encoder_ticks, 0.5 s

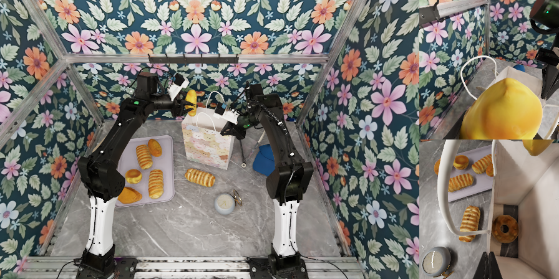R joints 11 123 136 -83 -41 -61, 434 -116 267, 12 68 -72, 98 -20 -2, 2. L joints -17 129 137 -33 50 19, 525 8 345, 33 -90 -29, -94 -35 1, 49. Camera -105 -61 893, 63 0 -78, 0 -100 0
2169,3450,3593,1107,1584,1356,2,1859,3521,3611,1674,2617,2261,49

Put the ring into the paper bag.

2169,3450,3593,1107,1584,1356,0,1843,3538,3546,1714,2590,2286,6
